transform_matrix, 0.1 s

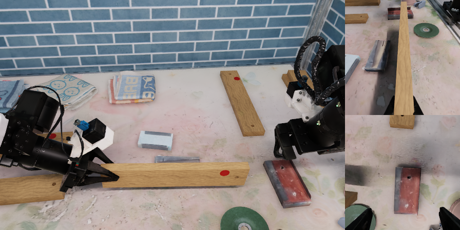R 269 -279 122, 37 5 -93, 17 -99 1, 87. L 242 99 82, 3 -88 -48, -100 -3 -1, 18. Camera -124 1 561, 75 -4 -66, -3 -100 3
right matrix: 0.913 0.172 0.369 0.269 0.163 -0.985 0.055 -0.279 0.373 0.010 -0.928 0.122; gripper: 0.087
left matrix: -0.001 -1.000 0.030 0.242 -0.480 -0.026 -0.877 0.099 0.877 -0.015 -0.480 0.082; gripper: 0.018

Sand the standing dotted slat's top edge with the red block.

right matrix: 0.932 0.112 0.344 0.267 0.105 -0.994 0.038 -0.285 0.346 0.001 -0.938 0.097; gripper: 0.088
left matrix: 0.003 -1.000 0.031 0.242 -0.481 -0.028 -0.877 0.100 0.877 -0.013 -0.480 0.082; gripper: 0.000
